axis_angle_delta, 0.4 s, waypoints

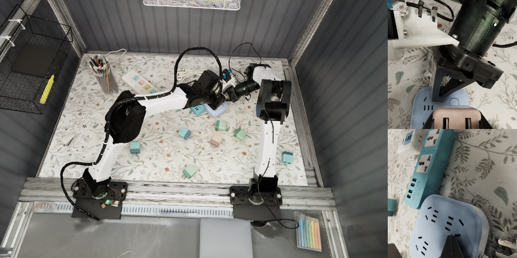R 443 -175 43, -8 81 -58, 73 -35 -58, 0. L 400 -165 111, 48 -58 -66, -77 -64 1, 39. Camera -190 -47 900, 47 0 -88, 3 -100 2

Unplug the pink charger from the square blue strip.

right position: 0.0 -0.1 0.9; rotation: 0.97 -0.24 -0.03 0.5
left position: 2.2 6.8 0.6; rotation: 0.79 0.57 0.22 2.8; gripper: 2.8
